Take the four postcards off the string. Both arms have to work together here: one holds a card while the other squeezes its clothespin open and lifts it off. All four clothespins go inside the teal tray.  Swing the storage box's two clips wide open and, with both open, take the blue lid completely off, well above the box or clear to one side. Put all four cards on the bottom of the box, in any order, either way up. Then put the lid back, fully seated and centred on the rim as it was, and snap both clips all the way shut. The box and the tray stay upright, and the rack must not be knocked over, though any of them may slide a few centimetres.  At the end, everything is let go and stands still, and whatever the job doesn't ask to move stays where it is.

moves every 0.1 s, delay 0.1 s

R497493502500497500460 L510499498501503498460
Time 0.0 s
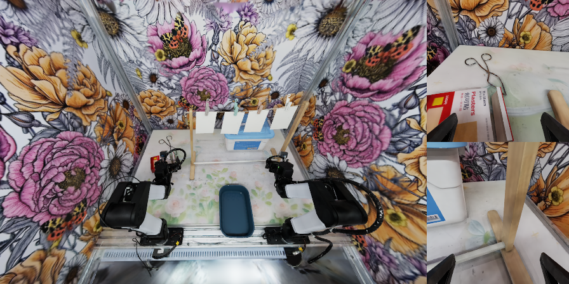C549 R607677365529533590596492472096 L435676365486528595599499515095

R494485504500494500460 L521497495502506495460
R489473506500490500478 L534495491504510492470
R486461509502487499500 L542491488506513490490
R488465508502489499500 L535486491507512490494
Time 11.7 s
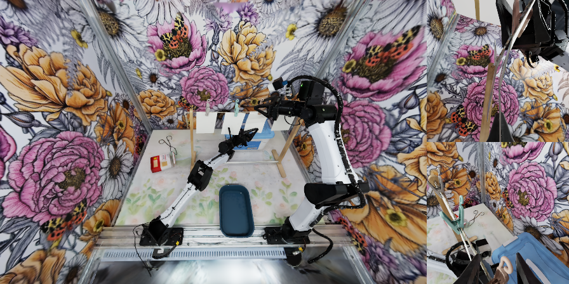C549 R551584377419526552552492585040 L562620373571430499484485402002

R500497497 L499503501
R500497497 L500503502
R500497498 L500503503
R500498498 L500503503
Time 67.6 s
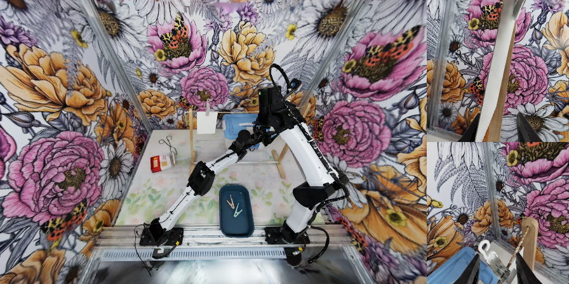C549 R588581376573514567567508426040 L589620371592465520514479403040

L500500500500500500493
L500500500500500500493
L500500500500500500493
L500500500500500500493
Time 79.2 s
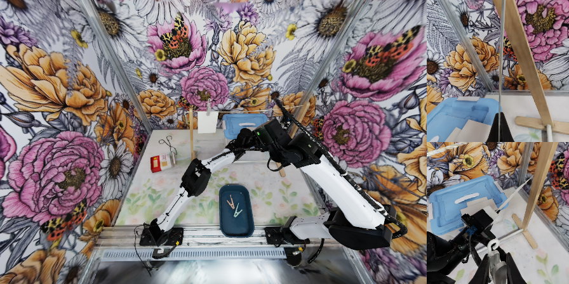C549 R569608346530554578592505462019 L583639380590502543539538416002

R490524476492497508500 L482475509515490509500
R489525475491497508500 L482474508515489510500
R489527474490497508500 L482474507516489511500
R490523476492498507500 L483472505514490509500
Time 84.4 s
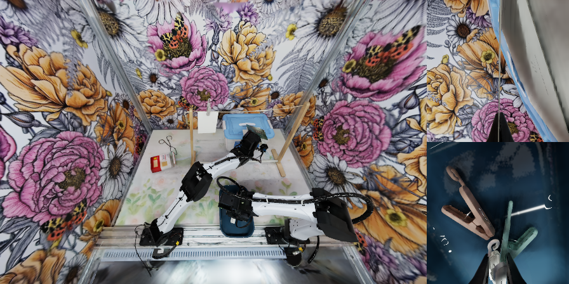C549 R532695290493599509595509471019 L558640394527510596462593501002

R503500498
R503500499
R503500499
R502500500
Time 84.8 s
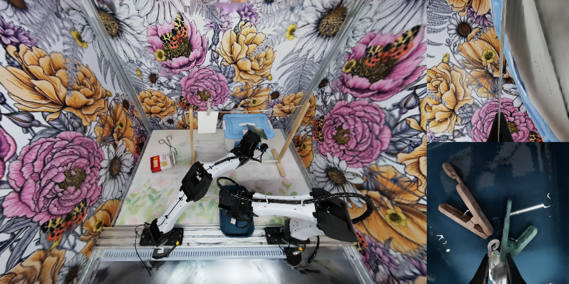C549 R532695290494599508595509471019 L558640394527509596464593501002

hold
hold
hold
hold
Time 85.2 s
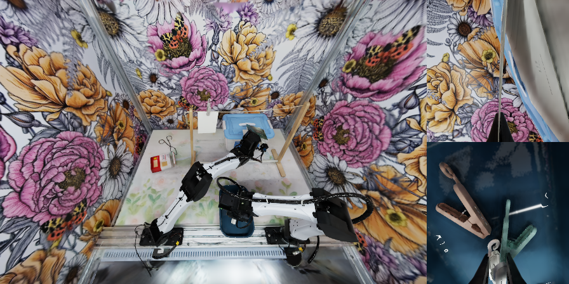C549 R533695289494600508595508471019 L558640394527509596464593501002

hold
R500500500500500501528 L500500500500500501540
R500500500500500501528 L500500500500500501540
R501500500500500500516 L500500500500500501535
R503501499 L500500500500500501514
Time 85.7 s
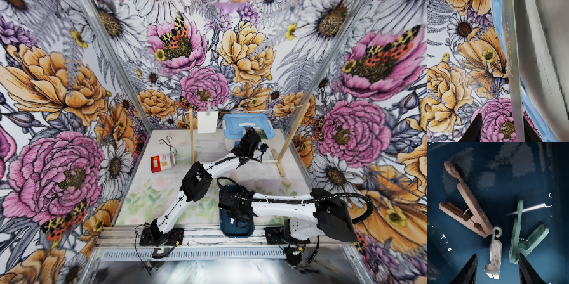C549 R532694290493599508595509471046 L558640394527509596464593501044

R503501499 L500500500500500501507
R503501500
R503501499
R503501499
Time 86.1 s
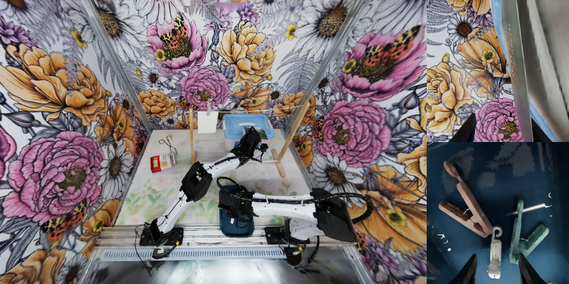C549 R532695290493599508595509471046 L558640394527509596464593501054

R503501499
R502501500
R501489500 L490496500
R499478500 L481492500500500500500
R497463501501500501500 L470486498499500498500
R488449506503499507500 L460467497501500495500
R485449507504498510500 L459460499501500494500
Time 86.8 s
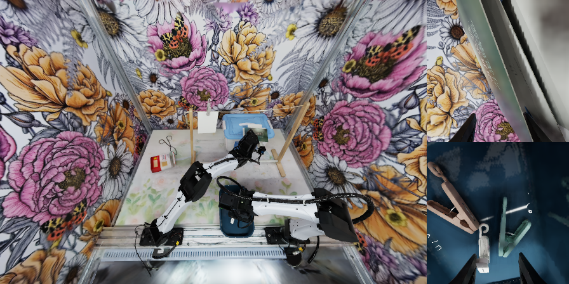C549 R535691289499600506596502471046 L555644392527513595460592498054

R482455517507494514500 L463453494499500488500
R480462526510490517500 L470450486496500483500
R474465536513487521500 L475452477492501481500
R467464541516485525500 L476455475490500479500
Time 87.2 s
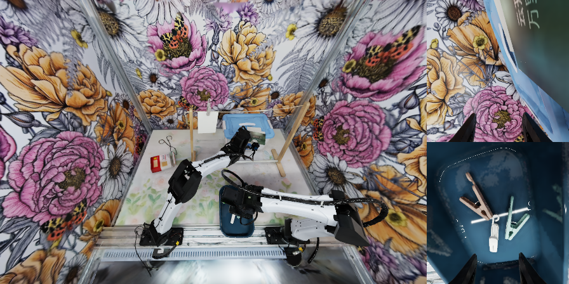C549 R534681292492599509596510475046 L543636392524515596466594494054

R463465542519483527500 L476461474489500479500
R461466542520482527500 L475468474487500480500
R461467542520482527500 L475473474486499481500
R459464544521482528500 L474474474486499481500
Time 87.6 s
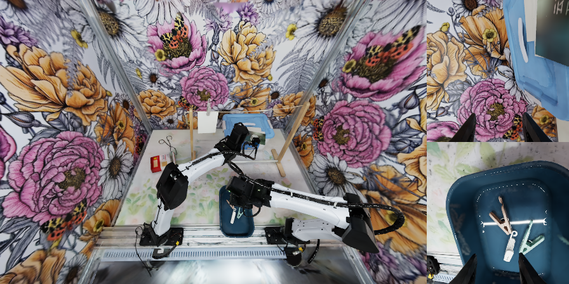C549 R530676302474595518595529488046 L537625385526519594483597485054

R459461544522482528500 L473474473486499481500
R458457544524481529500 L473473473487499481500
R458454544525481529500 L473473472487498480500
R458452544526481530500 L473474472486498480500
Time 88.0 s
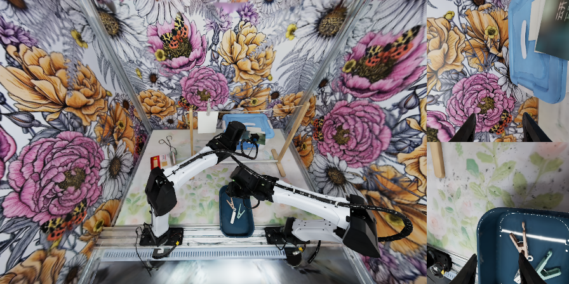C549 R524674313455586524589545504046 L531618379528526592498596473054

R459449544527482530500 L473475472486498480500
R459448543528482530500 L473474473486498481500
R460447542529482529500 L473470473487498480500
R462448542529482528500 L474466472488498479500
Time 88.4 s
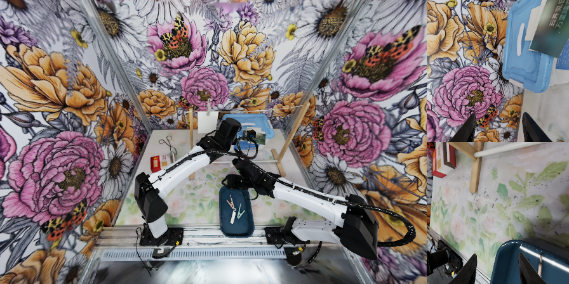C549 R518668324436572529577559523046 L525614372530534589513591461054

R464447541529482528500 L473463471489498478500
R466445540530482528500 L473463471489498478500
R468443538531481528500 L473463472489498479500
R470442536532481528500 L474465473489498479500
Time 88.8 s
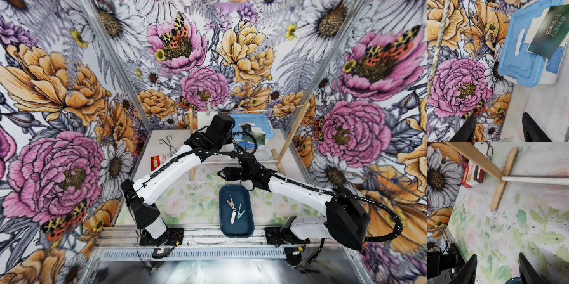C549 R512664335421554529562567541046 L519607365533538586529583452054

R472440535533482528500 L474467474489498479500
R473435534534482528500 L474468474489498479500
R474431534535482528500 L474468475489498479500
R479433525531486524500 L481474480492499484500
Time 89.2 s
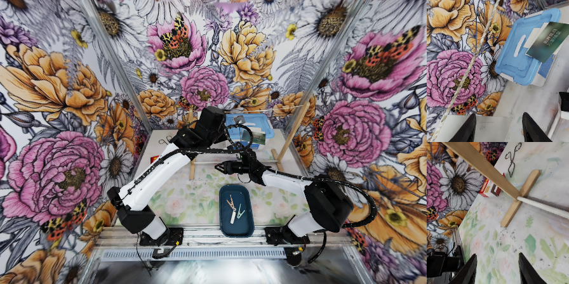C549 R507661345410536525544570557046 L513600360537541583544571445054

R481433523532486523500 L481475480492499484500
R483435522533486523500 L480475481492499484500
R483436528535485524500 L476472482491498482500
R487439528535485524500 L474467485491498480500
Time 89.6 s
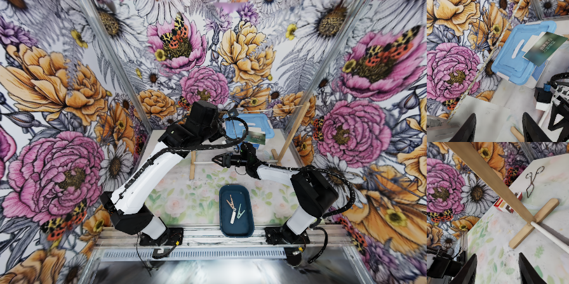C549 R502654353403517519526566571046 L508595358540543581554560441054

R488438524536484524500 L475466486491498479500
R490438520536484524500 L477469489491499479500
R492440517536484524500 L480475492490499479500
R494444514536484522500 L483482497489500480500
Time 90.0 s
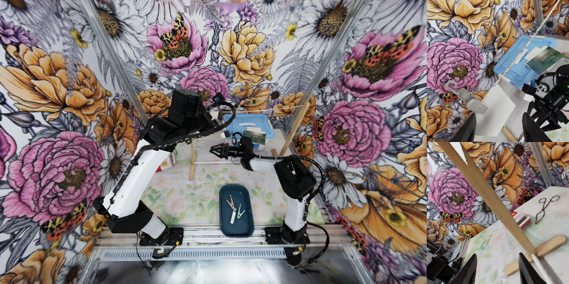C549 R497646364400497508506552585046 L500584357544540581567545441054

R496447512536485521500 L485485502488500480500
R499452505533487519500 L489489504489501482500
R502459500529489516500 L492491503490502484500
R504466495524491513500 L496494499492502488500
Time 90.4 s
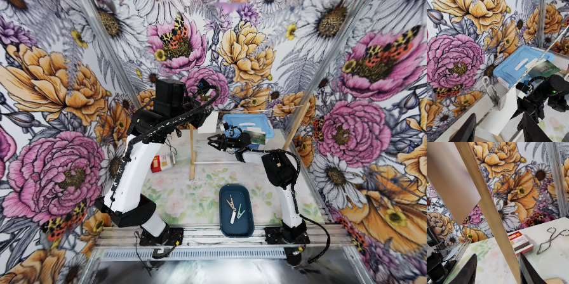C549 R494638372402481493487531594046 L494579360548538579576528441054

R503470492519494510500 L501496498495503491500
R503474491515496508500 L504499498496503494500
R502476491513497507500 L505500500497502496500
R500477493512498507500 L505501503498501496500
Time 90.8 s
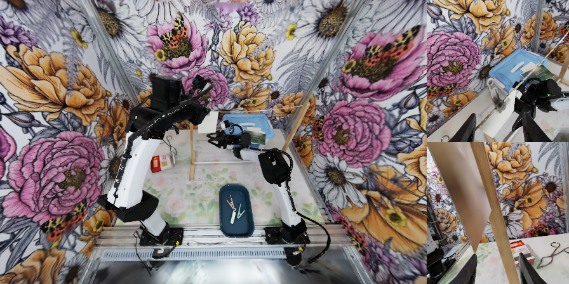C549 R494633372404476485480520596046 L494579361551538577577520439054

R499480494510498507500 L504500503499501497500
R500482495509499506500 L503498502500501497500
R501484495509499506500 L503497501500501497500
R501485495509500506500 L503496500500501497500
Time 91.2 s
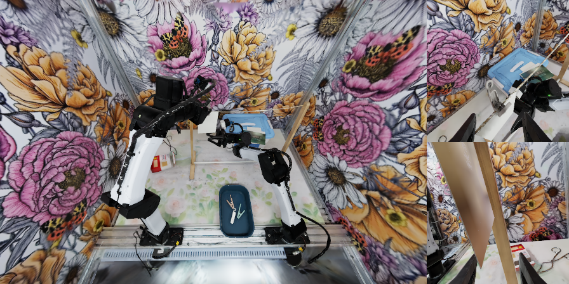C549 R494630372405475483478518596046 L495580363551540576577518439054

R501485495509500506500 L502494499501501497500
R501487495508500505500 L501492497502502497500
R501487495508500505500 L501491496502502497500
R501487495508500505500 L501491496502502497500
